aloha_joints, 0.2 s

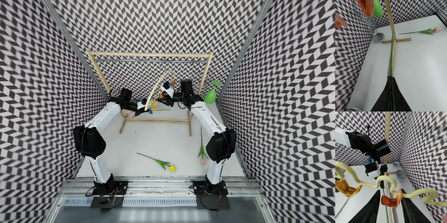R joints 19 110 109 -22 -52 -27, 448 -3 339, 26 93 -26, 96 -24 12, 41. L joints -11 114 106 -50 50 67, 443 88 219, 18 -82 -55, -97 -6 -23, 4. Camera -40 -53 795, 63 1 -77, 0 -100 -1
[-0.197, 1.992, 1.850, -0.864, 0.880, 1.169, 0.04, 0.333, 1.925, 1.902, -0.389, -0.908, -0.474, 0.44]

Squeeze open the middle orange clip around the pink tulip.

[-0.261, 2.023, 2.001, -0.834, 0.870, 1.142, 0.00, 0.335, 1.922, 1.895, -0.382, -0.906, -0.469, 0.43]
